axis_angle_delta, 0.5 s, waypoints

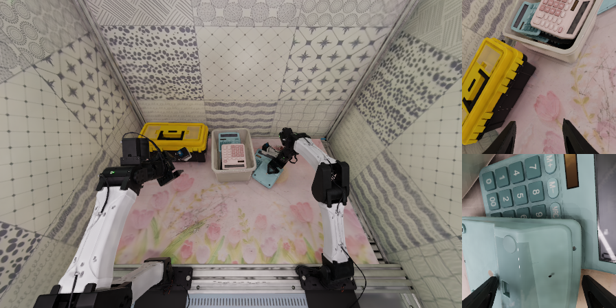R 485 -175 42, 7 29 -95, 77 -62 -14, 91. L 326 264 274, 64 -32 -70, -74 -50 -45, 50. Camera -44 60 799, 63 0 -77, 0 -100 0

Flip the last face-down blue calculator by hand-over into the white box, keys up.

right position: -0.2 -0.1 -0.3; rotation: -0.99 -0.03 0.12 1.7; gripper: 7.4
left position: 0.0 0.0 0.0; rotation: -0.77 0.07 -0.63 0.1; gripper: 5.0
